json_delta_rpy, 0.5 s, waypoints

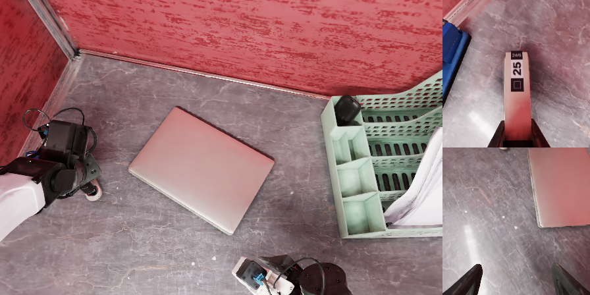R 255 -57 143, 25 65 -72, 93 -37 0, 80. L 399 386 47, 29 34 -89, 72 -69 -3, 25. Camera 242 -4 761, 38 10 -92, 23 -97 -1

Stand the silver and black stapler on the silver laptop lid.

{"left": {"position": {"x": 48.1, "y": -144.2, "z": 88.1}, "rotation": {"roll": 0.8, "pitch": -2.9, "yaw": -27.8}, "grip": 0.00}}
